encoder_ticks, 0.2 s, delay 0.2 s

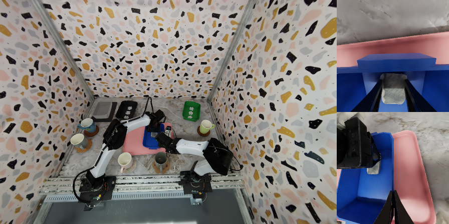R joints 51 78 34 -14 23 55, 240 -108 58, 62 14 -77, -9 -97 -25, 4. L joints -47 134 108 -54 -6 -40, 350 -40 23, 21 -6 -98, -11 -99 4, 40. Camera -180 -62 891, 64 -9 -76, -8 -100 5
2632,2937,2436,1885,2310,2675,4,1510,3574,3273,1435,1978,1592,40

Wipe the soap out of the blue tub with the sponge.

2632,2937,2436,1885,2310,2675,0,1460,3479,3084,1458,1995,1538,33
